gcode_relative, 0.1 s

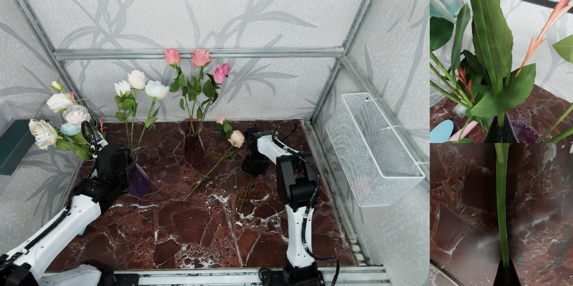R 403 -220 13, -1 1 -100, -48 -88 0, 1. L 371 302 258, 84 46 -29, 51 -84 17, 2. Camera -114 -51 882, 63 -1 -78, -2 -100 0

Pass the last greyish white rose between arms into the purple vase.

T1 G91 G1 X-3.1 Y0.5 Z12.0 A-0.4 B-2.1 C1.0 S0.0
T2 G91 G1 X-0.4 Y1.5 Z-6.5 A-0.7 B0.3 C0.0 S0.0
